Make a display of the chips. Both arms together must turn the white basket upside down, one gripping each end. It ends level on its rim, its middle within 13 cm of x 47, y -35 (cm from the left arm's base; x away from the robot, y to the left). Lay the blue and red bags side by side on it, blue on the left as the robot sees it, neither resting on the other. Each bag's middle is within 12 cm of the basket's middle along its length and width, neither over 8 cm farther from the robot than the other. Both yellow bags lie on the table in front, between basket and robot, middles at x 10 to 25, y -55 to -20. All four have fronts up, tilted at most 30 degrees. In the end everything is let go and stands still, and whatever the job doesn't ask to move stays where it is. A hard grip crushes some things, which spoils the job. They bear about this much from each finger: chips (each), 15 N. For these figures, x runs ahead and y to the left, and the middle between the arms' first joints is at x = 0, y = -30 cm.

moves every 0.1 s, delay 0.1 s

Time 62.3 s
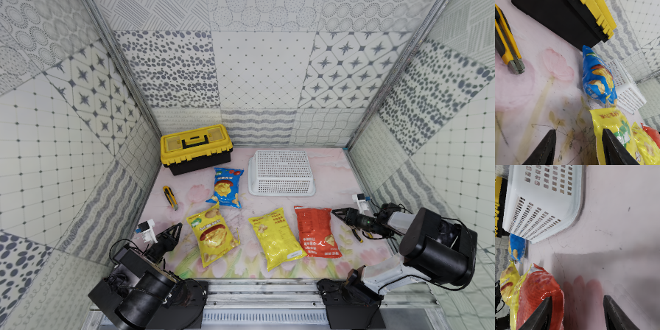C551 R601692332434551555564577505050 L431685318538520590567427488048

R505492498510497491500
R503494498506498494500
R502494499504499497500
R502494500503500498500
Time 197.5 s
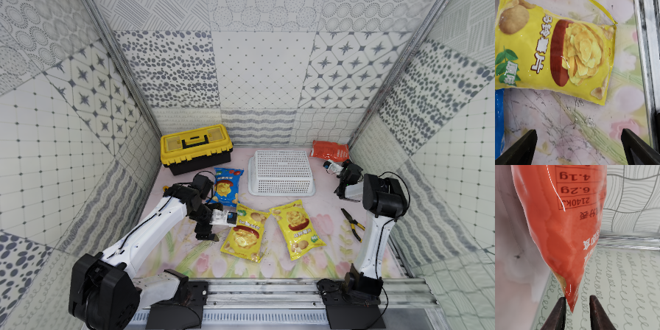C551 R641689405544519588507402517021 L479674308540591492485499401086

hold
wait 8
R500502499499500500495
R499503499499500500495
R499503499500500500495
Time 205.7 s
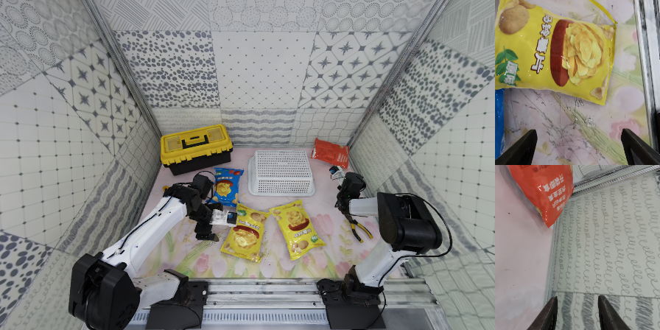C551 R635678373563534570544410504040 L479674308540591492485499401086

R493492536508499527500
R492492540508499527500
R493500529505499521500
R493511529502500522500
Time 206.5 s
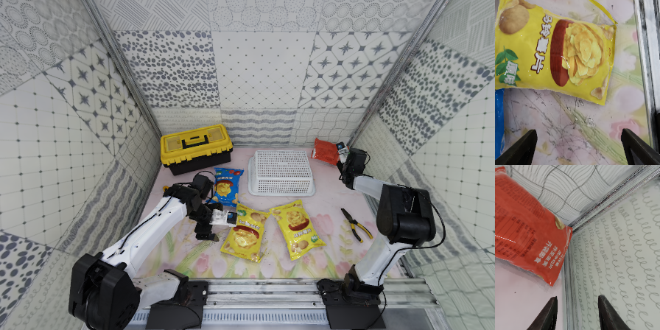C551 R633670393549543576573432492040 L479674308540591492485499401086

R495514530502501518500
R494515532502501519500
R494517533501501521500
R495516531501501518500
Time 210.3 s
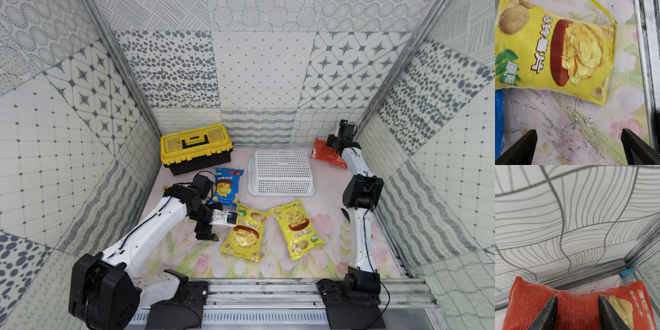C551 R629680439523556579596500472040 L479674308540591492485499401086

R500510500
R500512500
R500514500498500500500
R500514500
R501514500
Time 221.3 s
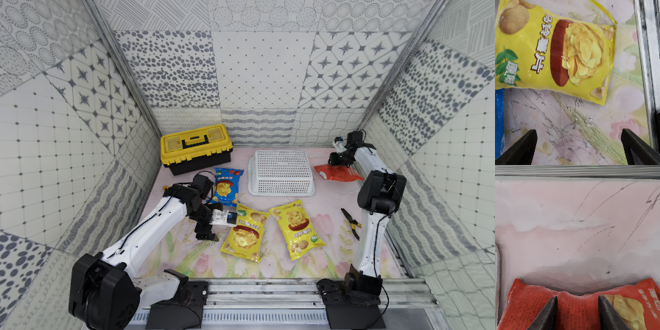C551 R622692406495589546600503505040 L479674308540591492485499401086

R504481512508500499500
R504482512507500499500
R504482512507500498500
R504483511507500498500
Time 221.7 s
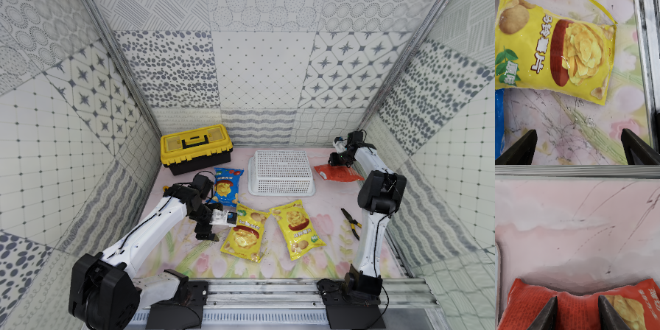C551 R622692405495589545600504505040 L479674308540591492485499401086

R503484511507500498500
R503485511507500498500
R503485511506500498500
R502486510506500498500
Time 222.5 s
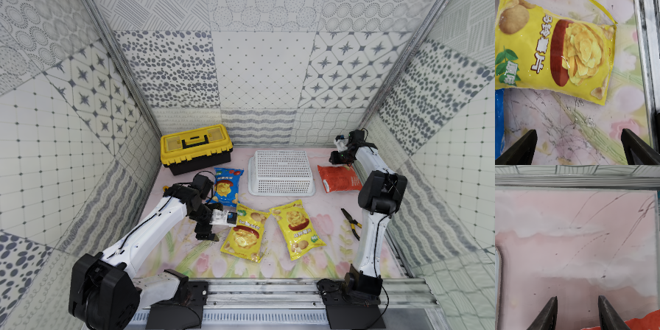C551 R623690407496587549600502505040 L479674308540591492485499401086

R499495501
R499497500
hold
R500502499
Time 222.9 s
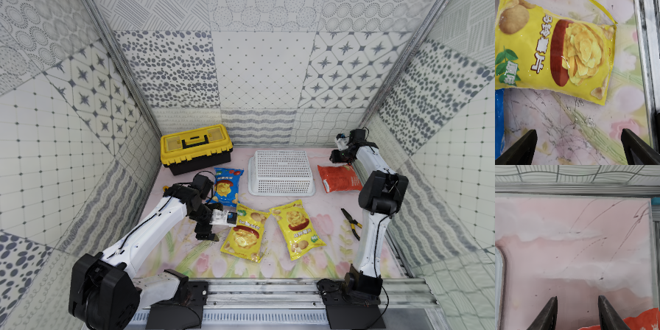C551 R623688408496586551600502505040 L479674308540591492485499401086

R500503499
R500503499
R500503499
R500503499
R500503499
R500503499
R500503499
R501492498502494497526
R503482498504489493526
R504474495507484490534
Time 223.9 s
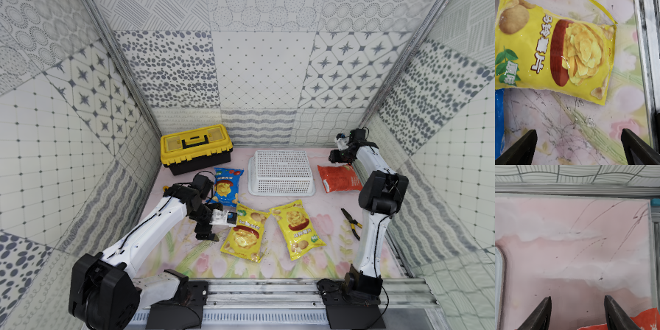C551 R623687408496586551600500507059 L479674308540591492485499401086

R506468494509481488521
R507469492511479487518
R508471493512478487508
R506479492510480488505
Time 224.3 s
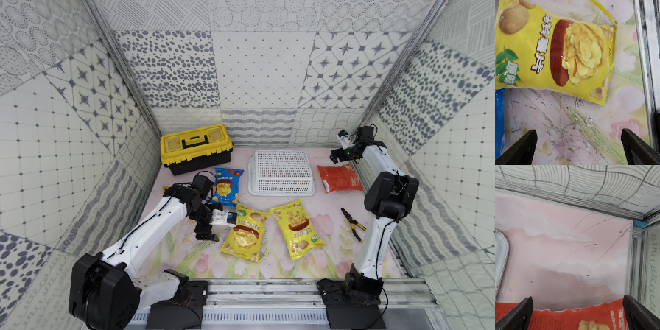C551 R626677405497582558596486524093 L479674308540591492485499401086

R504484493509482489500
R503487492509483491500
R502489491508484492500
R503488489509485492500
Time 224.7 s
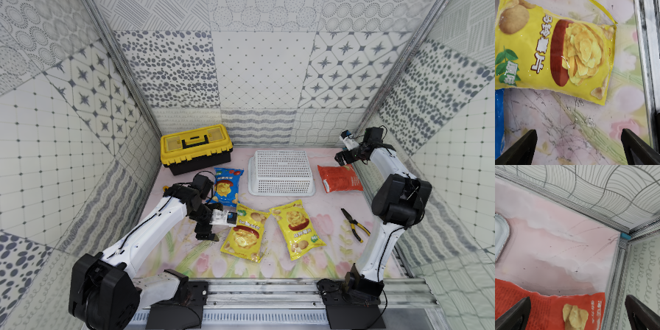C551 R628673402497578562591476535093 L479674308540591492485499401086

R504487487509485491500
R504486484509485491500
R504485484510485491500
R504488484510485490500
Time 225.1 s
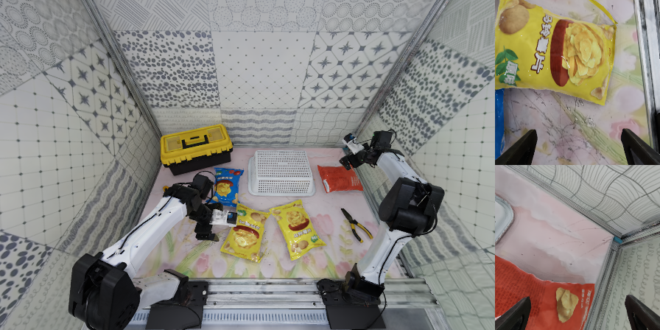C551 R631669396496575567584466543093 L479674308540591492485499401086

R503491483510485490500
R503494483510485490500
R503494483510485491500
R503496483510486490500
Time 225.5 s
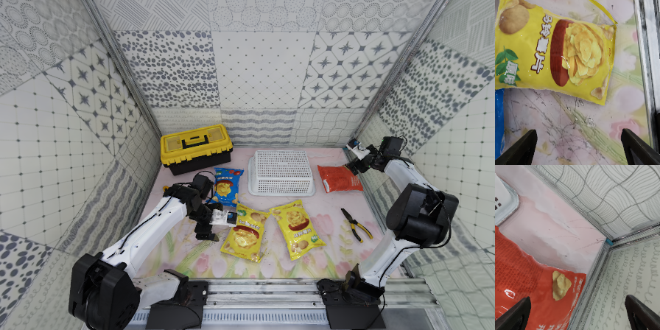C551 R634667390495570571575455549093 L479674308540591492485499401086

R502497482510486490500
R501499481510486490500
R501499481510485490500
R502500481510485489500
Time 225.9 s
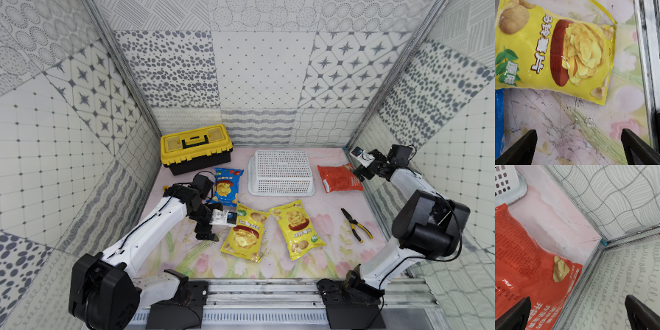C551 R636666383494565576564444553093 L479674308540591492485499401086

R501501480510485489500
R500502479511486489500
R499502478511486489500
R499502481511486489500
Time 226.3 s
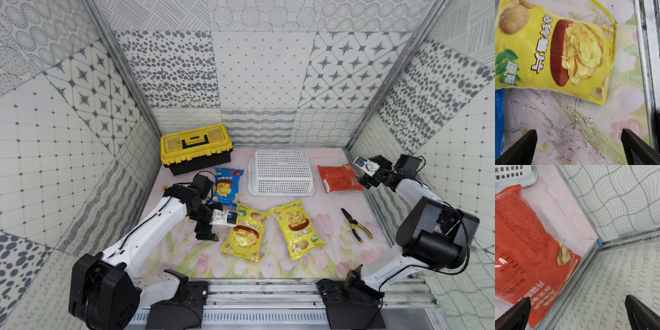C551 R639667375493560580552434554093 L479674308540591492485499401086

R499502484510486489500
R498503486510486489500
R497505485510487490500
R497507486509487490500
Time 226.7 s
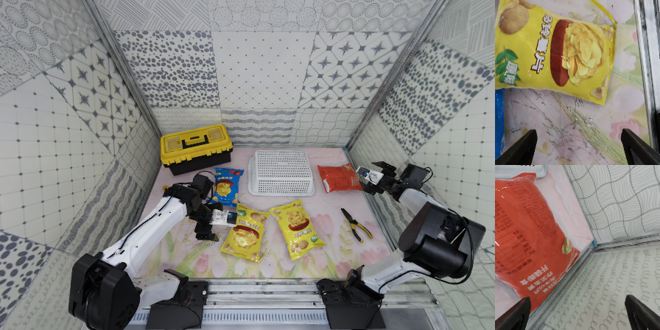C551 R641668369491553584538424552093 L479674308540591492485499401086

R497508488509487489500
R497508490510487489500
R496510490509488489500
R497518489511486486500
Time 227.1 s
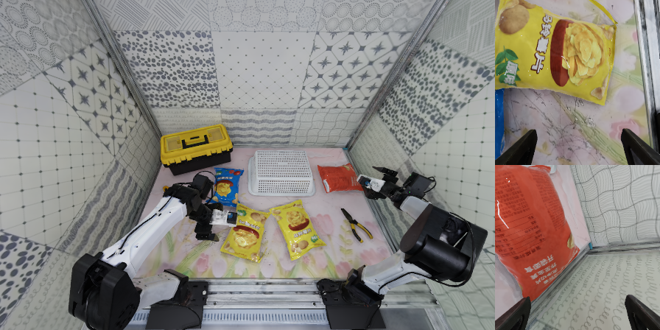C551 R642670365490548587526417549093 L479674308540591492485499401086

R498525487513485482500
R498532489513486483500
R497536492511487486500
R496527496508490490500
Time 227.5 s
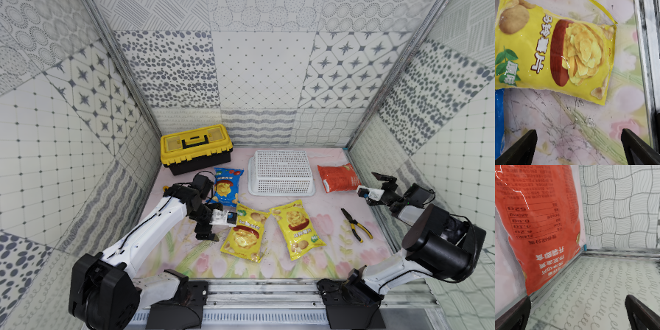C551 R643676361488541590508410542093 L479674308540591492485499401086

R495520500507492493500
R495518501506494495500
R495522501504495498500
R494526500502496500500
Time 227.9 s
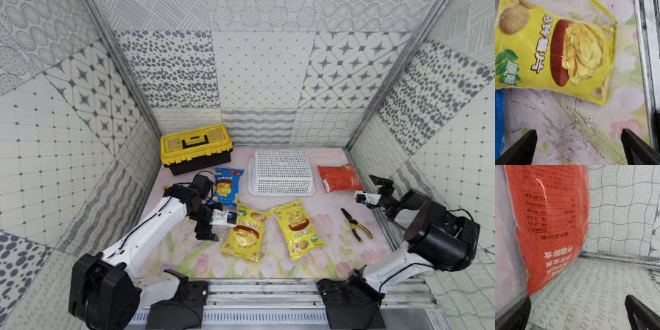C551 R644680362487535593497406535093 L479674308540591492485499401086

R493523500501496501500
R493521501501496501500
R493521501500497502500
R493522501500497502500
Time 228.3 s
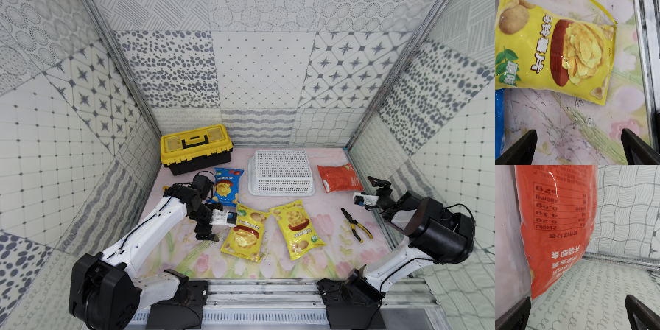C551 R645683363487533594495406533093 L479674308540591492485499401086

R493521500499497503500
R492518499499497503500
R492515498498497504500
R492514498498497504500
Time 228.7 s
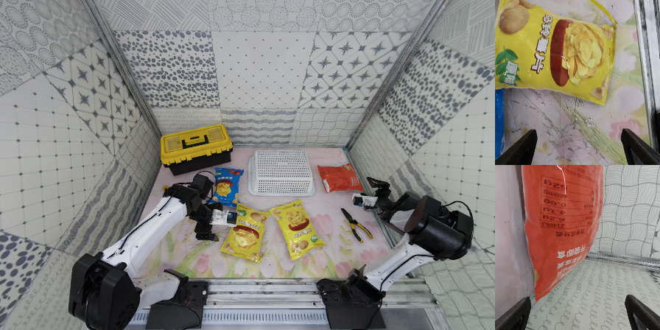C551 R645685364487532594494405531093 L479674308540591492485499401086

R491515498498497504500
R491515498498497504500
R492513498498498504500
R493509498498498503500
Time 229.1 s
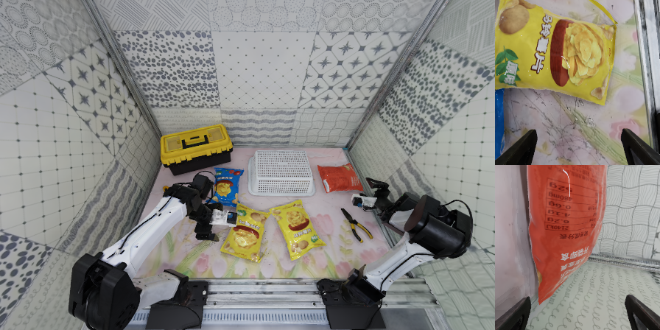C551 R644687364485533593495405532093 L479674308540591492485499401086

R496505498
R498502499
R499503499
R500502499
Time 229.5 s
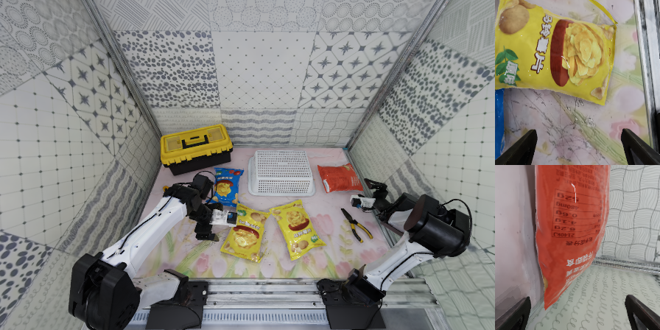C551 R643688363484533593495405532093 L479674308540591492485499401086

R500502499
hold
hold
hold
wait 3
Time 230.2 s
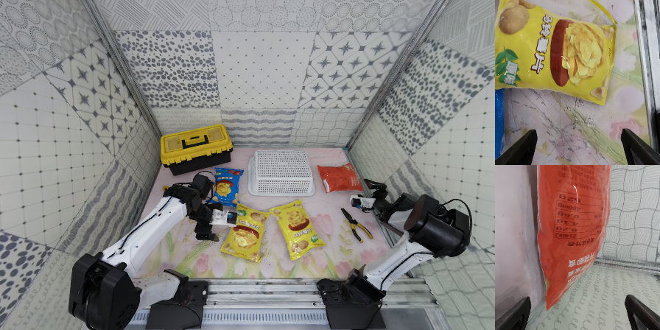C551 R643688363484533593496406533093 L479674308540591492485499401086

hold
hold
R496500495498502499495
R491501491495504499495
R488500488493506498492
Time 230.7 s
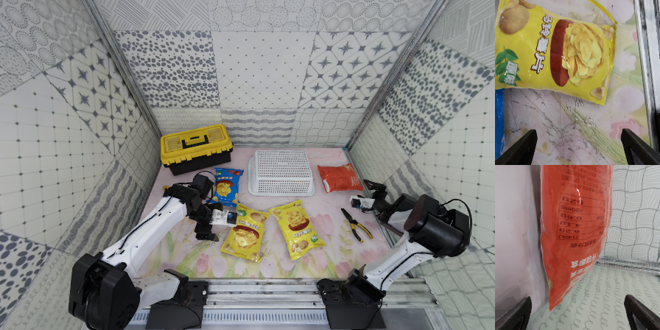C551 R641691361483536592498407536089 L479674308540591492485499401086

R489493491493507496492
R491490494494507494492
R491494495494508494492
R489499496493508495492
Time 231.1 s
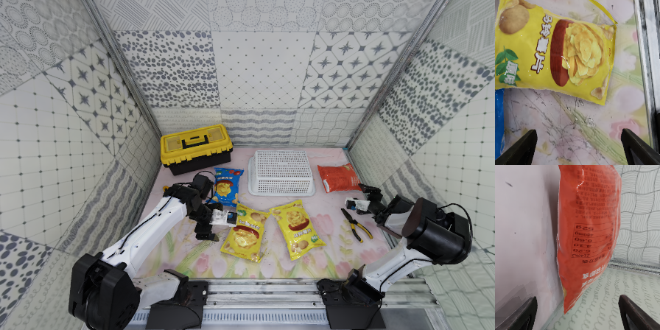C551 R636691359487542590499409542079 L479674308540591492485499401086

R488500497492508496492
R487501500492509496492
R485501501493510496492
R483504502493510496492
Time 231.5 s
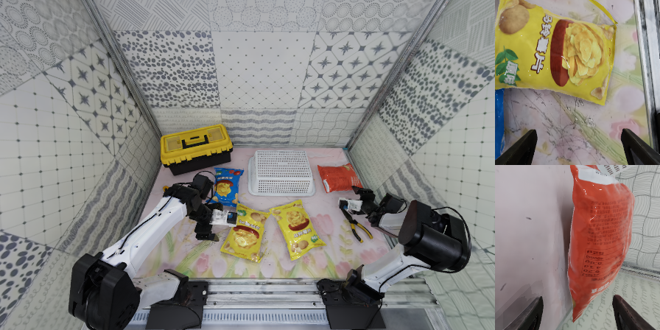C551 R629693358491551586499414551067 L479674308540591492485499401086

R485505502493511497492
R492502503495510497492
R497498504497509497492
R503495508499508497492
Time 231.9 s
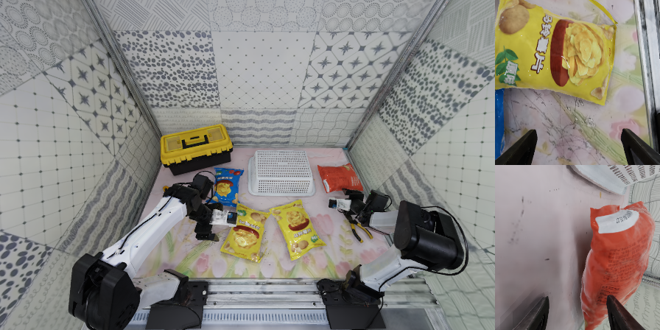C551 R621697358495558581500419558055 L479674308540591492485499401086

R505493511501506497492
R506492517502505497492
R507491523503504497492
R507491526503503497492
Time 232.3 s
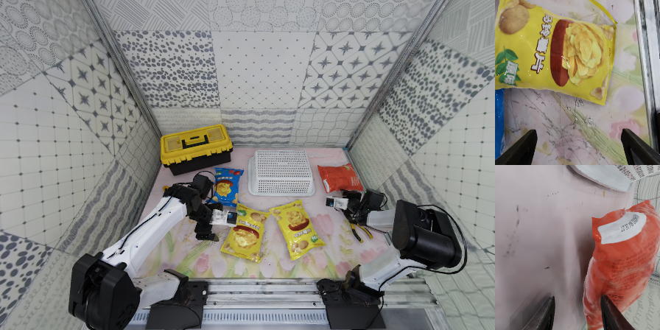C551 R620698360499560580502420560042 L479674308540591492485499401086

R507492525503503498492
R507492523502503498492
R507492523502503498492
R506492523502502498492
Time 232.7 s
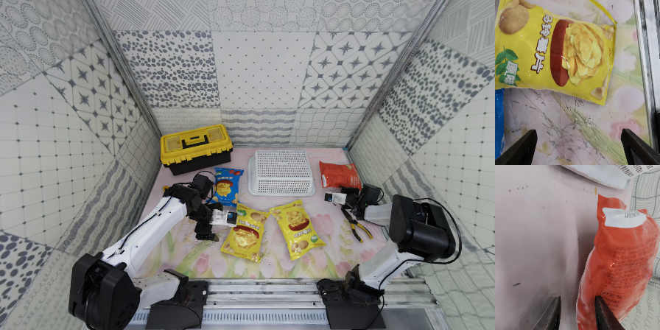C551 R620698366499560580502420560032 L479674308540591492485499401086

R506493523502502498492
R506494520501502498494
R505495519501502498500
R505495515501502498500
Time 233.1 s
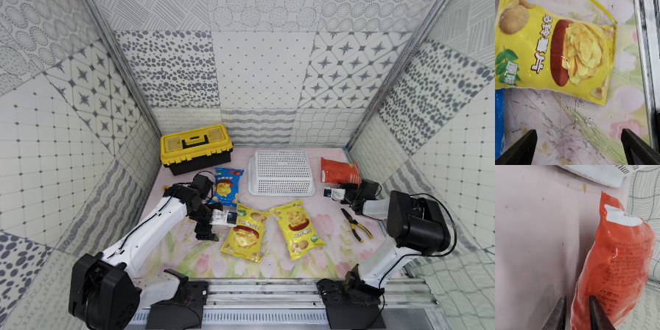C551 R621697371499559581501419559022 L479674308540591492485499401086

R505495513501502498500
R506493505502502498500
R507492498503502498500
R509490492504501498500
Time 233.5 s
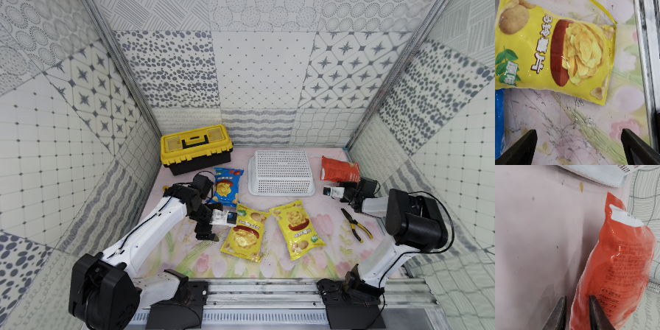C551 R621698373499560580501420560022 L479674308540591492485499401086

R511487487506500498500
R515478492509498498540
R519468500513497497540
R523470501513495497540
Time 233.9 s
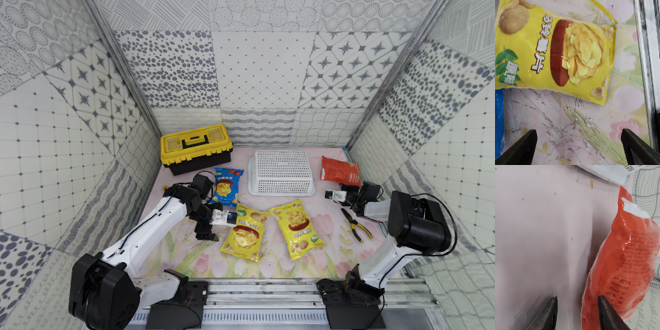C551 R623698369498558581503419558050 L479674308540591492485499401086

R524475499513494497533
R524476501514492497525
R524481501512492497508
R520485504511492497500
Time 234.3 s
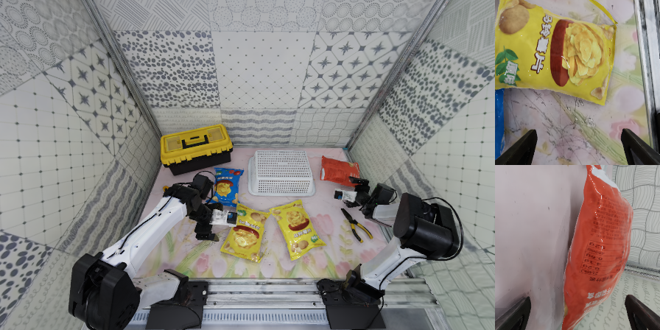C551 R631693367495550587503413550093 L479674308540591492485499401086

R517485508512491496500
R517485509511492496500
R517485510511493496500
R513486509509495495500
